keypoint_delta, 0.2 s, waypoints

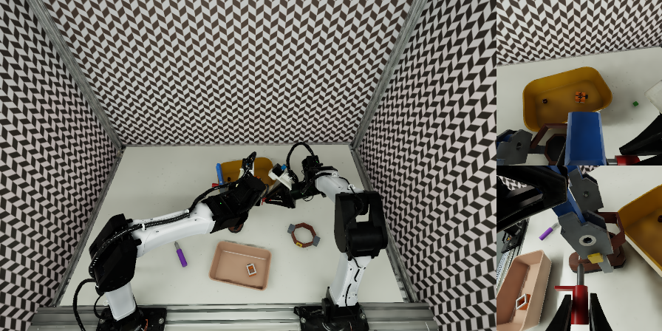R 65 755 465, -90 43 -2, 17 39 91, 14. L -4 683 485, 16 46 87, 98 0 -18, 12. Camera 892, -1 77 63, 100 1 0

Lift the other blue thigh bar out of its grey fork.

R502487514499496517493484492 L506496495485498504508498499
